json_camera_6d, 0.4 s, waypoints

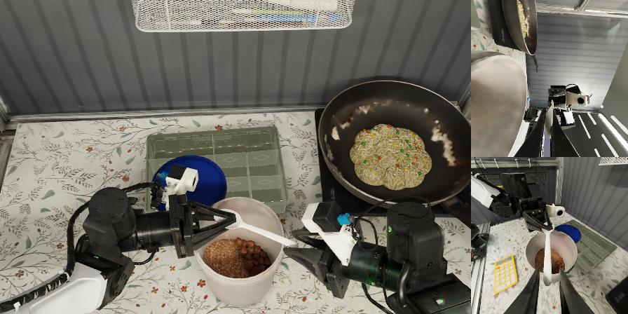R 92 134 725, -84 -14 53, 45 -73 52, 27. L -13 103 765, 99 -12 8, -1 -60 -80, 7. Camera 921, -1 -56 -83
{"right": {"position": [0.092, 0.134, 0.725], "rotation": [-0.309, -0.669, -0.676, 0.449, -0.729, 0.517], "gripper": 0.027}, "left": {"position": [-0.013, 0.103, 0.765], "rotation": [-0.144, -0.792, 0.593, -0.010, -0.598, -0.802], "gripper": 0.007}}

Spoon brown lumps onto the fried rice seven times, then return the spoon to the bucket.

{"right": {"position": [0.092, 0.134, 0.725], "rotation": [-0.301, -0.671, -0.677, 0.445, -0.727, 0.523], "gripper": 0.000}, "left": {"position": [-0.013, 0.102, 0.764], "rotation": [-0.138, -0.795, 0.591, -0.008, -0.596, -0.803], "gripper": 0.002}}
